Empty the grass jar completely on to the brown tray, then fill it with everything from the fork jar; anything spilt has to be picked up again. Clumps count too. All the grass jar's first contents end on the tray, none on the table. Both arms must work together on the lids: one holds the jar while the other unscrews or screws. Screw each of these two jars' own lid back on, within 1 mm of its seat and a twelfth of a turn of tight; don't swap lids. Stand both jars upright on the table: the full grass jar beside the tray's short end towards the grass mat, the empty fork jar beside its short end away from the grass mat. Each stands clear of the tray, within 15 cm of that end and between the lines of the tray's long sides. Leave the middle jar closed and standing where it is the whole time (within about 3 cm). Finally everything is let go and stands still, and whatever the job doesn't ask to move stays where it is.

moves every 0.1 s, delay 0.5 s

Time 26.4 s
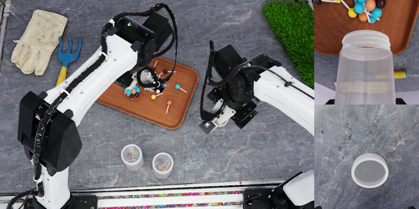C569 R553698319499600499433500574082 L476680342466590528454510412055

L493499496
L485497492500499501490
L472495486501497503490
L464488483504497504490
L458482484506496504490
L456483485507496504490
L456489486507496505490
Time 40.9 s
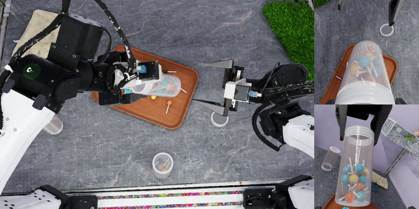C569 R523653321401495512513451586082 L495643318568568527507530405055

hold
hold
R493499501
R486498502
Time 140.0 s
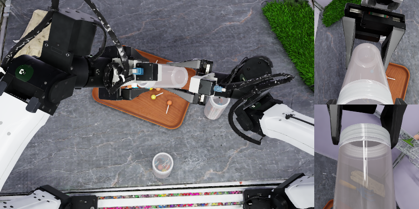C569 R506651325401494514515449584053 L497638318574561529501541409055

R500503500499500499525 L501499502504503501490
R501504507504505499500 L501497501498498499490
R501504509506506498500 L501497500495496498490
R501503509506506498500 L500497500494495498490
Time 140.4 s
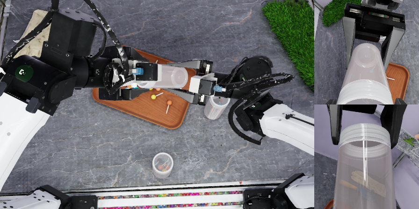C569 R506651324401494513515450585056 L497638318574561529500543409055

R501503508506506498500 L500497500494495498490
R511504506505505499500 L500497500494496498490
R520504502503503499500 L500498500495497498490
R533504496 L496502502496498501490
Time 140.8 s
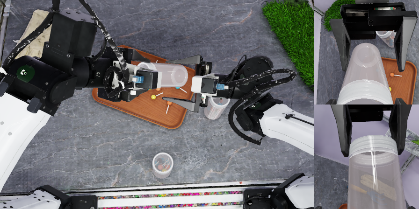C569 R505651322401494508510455589081 L497638319574561529493550414055

R542500491 L492507504497499503490
R545497486503498500500 L489510506498499505490
R531497485503496500500 L489508505499500505490
R522499485502495500500 L482513510499500509490
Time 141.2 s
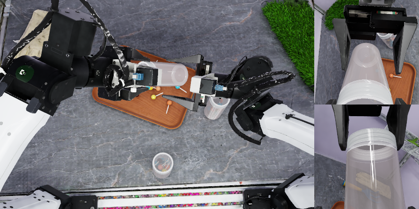C569 R507653324401495513514452587081 L497637319574560530497548412055

R517502486500494500500 L473517515499500513490
R518503487500495500500 L466522519498500516490
R514500490500496501500 L463527518497501518490
R507498490501496501500 L462529516495503519490
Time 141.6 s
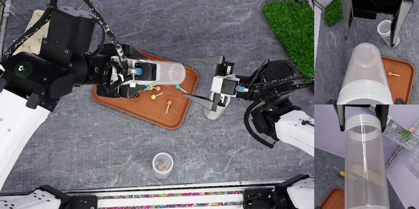C569 R521652325402494518518451585081 L495639321572563530498545411055

R502498490501496500500 L462530515495504519490
R502499492 L460529514495504519490
R502500493 L460528513495504519490
R502501494 L459526513495504519490
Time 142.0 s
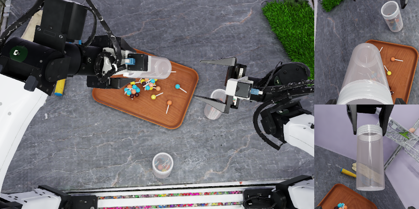C569 R526653324401494516517451586081 L487642328563571531496543410055

R502502496 L471519506496504514490
R502502497 L469518505496504514490
R501502499 L466518506496504515490
L459518513496503517490
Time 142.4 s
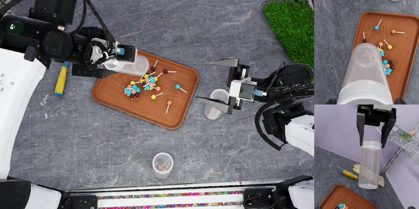C569 R526652322401494514515450585081 L476650335550582528489538408055

L468517508496502513490
L468519506495503514490
L467520506494503515490
L461521511493502516490
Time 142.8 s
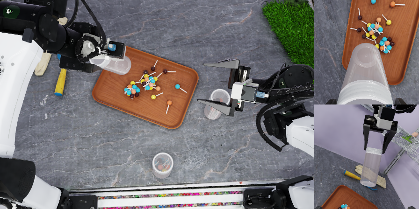C569 R526652321401494512514450586081 L467654340540588526484535408055

L461529514491502518490
L464534513488503518490
L469535511487504517490
L476535507487504515490
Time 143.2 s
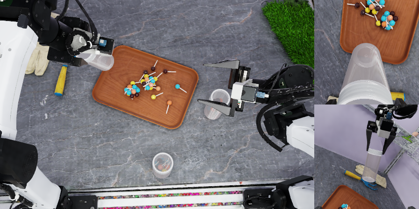C569 R526653321401494512514450586081 L457657345528592526480532407055

L481532501487504512490
L486527496488504509490
L490522495489504507490
L492519494490503506490
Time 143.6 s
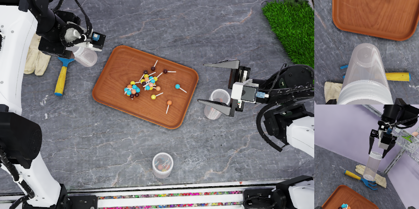C569 R526653321401494512514450586081 L448665354514597520477523406055

L493516493491503505490
L494513491491503504490
L495513490491503503490
L496513490491503503490
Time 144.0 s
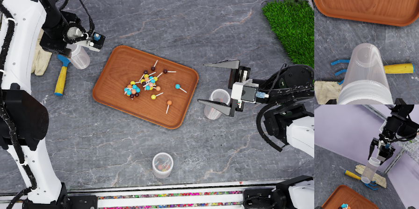C569 R526653321401494512514450586081 L444674357505599513474514404055

L496516489490503503490
L496517489490503503490
L496514489491503502490
L497510489492503502490
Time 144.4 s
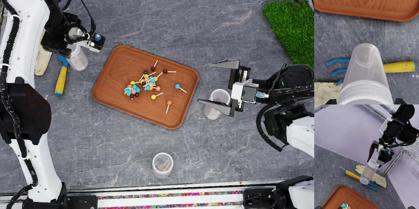C569 R526653321401494512514450586081 L443676359503599511474511404055

L497507488493503502490
L497506488493503502490
L497507488493503501490
L497507488493503501490
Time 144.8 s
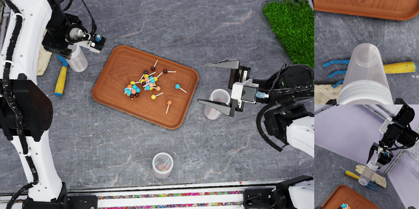C569 R526653321401494512514450586081 L442679359501600508474508404055

L498506489493502501490
L499506492495502501490
L499503495497501501490
L499500498
hold
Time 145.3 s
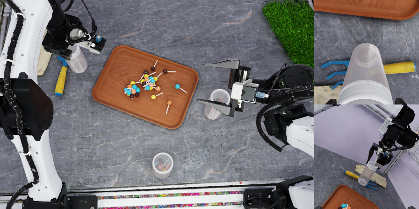C569 R526653321401494512514450586081 L442679358501600506472506404055

hold
hold
hold
L500502500
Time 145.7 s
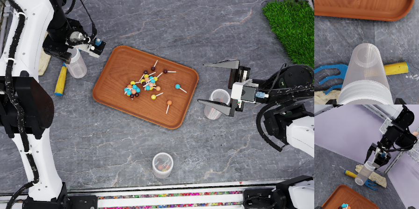C569 R526653321401494512514450586081 L442681356500600501471501404055

L500505500
L500512499
L500516500
L501515502
L501509505505499499490
L501506507505499499490
L501508508504499499490
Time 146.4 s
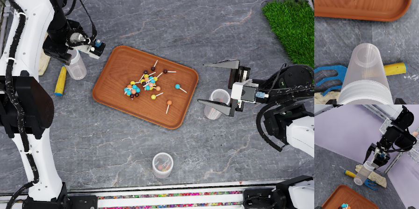C569 R526653321401494512514450586081 L442683355500600499471499404055

L501508508504499499490
L501507507503499499490
L502507507503499499490
L502507507
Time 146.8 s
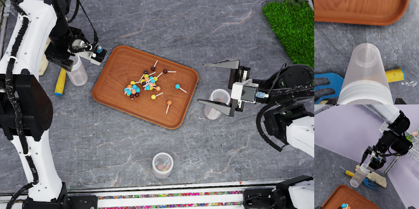C569 R526653321401494512514450586081 L441687353500600498471498404055

L502507507503500499529
L502507507503499499529
L502507507503499499525
L501502504
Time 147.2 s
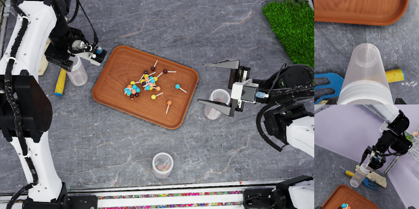C569 R526653321401494512514450586081 L441687353500600498471498404055

L501500502
hold
L501492498501500499500
L501485497
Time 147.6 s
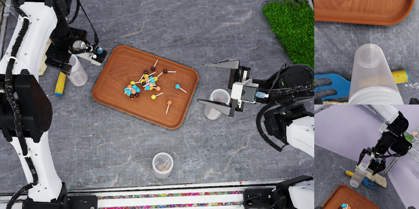C569 R526653321401494512514450586081 L442689355500600500471500404083

L501469496505500499500
L501452495509500499500
L501448495510500499500
L501448495510500499500
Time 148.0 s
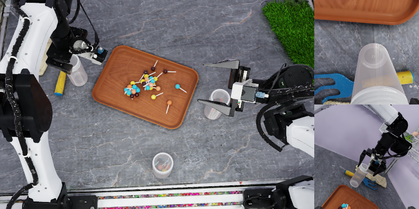C569 R526653321401494512514450586081 L442689356500600502471502404083

L500463495506500499500
L500479494
L500487494
L500488495
L500488496
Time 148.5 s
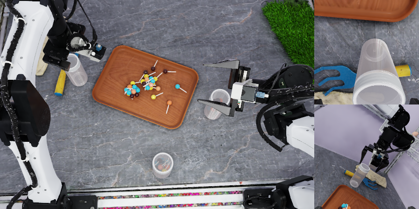C569 R526653321401494512514450586081 L442679356500600509471509405083

L501488497
L501489498
L500490499
L500493499
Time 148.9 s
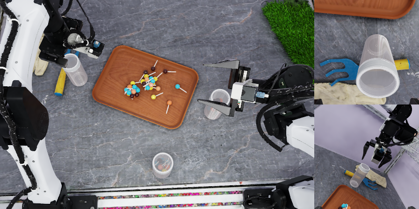C569 R526653321401494512514450586081 L442677355501600510471510405083

L500496499
hold
hold
hold
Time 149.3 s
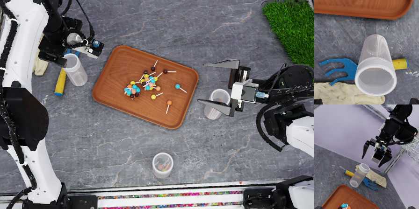C569 R526653321401494512514450586081 L442675354501599510471510405083

hold
hold
hold
hold
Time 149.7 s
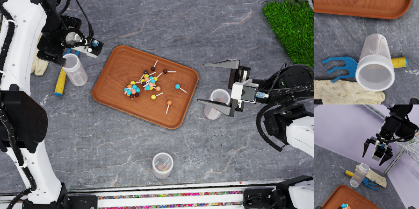C569 R526653321401494512514450586081 L442674354501599511471511405083

hold
hold
hold
hold
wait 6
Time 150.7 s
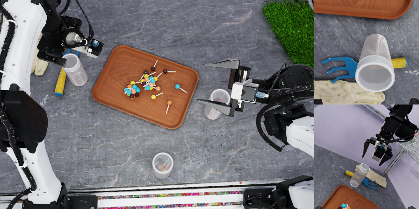C569 R526653321401494512514450586081 L442674354501599511471511405083

done
